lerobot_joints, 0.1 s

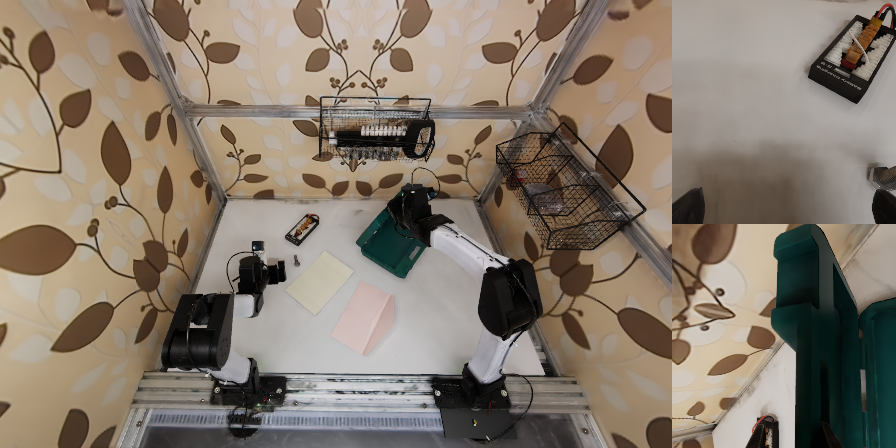R joints 21 106 85 -11 9 68, 516 -127 209, 83 16 -53, -37 -54 -76, 30. L joints 0 88 24 31 2 -4, 375 300 62, 84 -4 -54, 1 -100 9, 94. Camera -125 61 893, 63 1 -77, 1 -100 0
{"right_j1.pos": 21.5, "right_j2.pos": 106.4, "right_j3.pos": 84.6, "right_j4.pos": -10.9, "right_j5.pos": 9.1, "right_j6.pos": 68.4, "right_grip.pos": 32, "left_j1.pos": 0.0, "left_j2.pos": 88.1, "left_j3.pos": 23.8, "left_j4.pos": 30.7, "left_j5.pos": 2.1, "left_j6.pos": -3.8, "left_grip.pos": 100}

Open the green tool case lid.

{"right_j1.pos": 22.6, "right_j2.pos": 109.6, "right_j3.pos": 90.8, "right_j4.pos": -17.9, "right_j5.pos": 12.7, "right_j6.pos": 69.4, "right_grip.pos": 32, "left_j1.pos": 0.0, "left_j2.pos": 88.1, "left_j3.pos": 23.8, "left_j4.pos": 30.7, "left_j5.pos": 2.1, "left_j6.pos": -3.8, "left_grip.pos": 100}
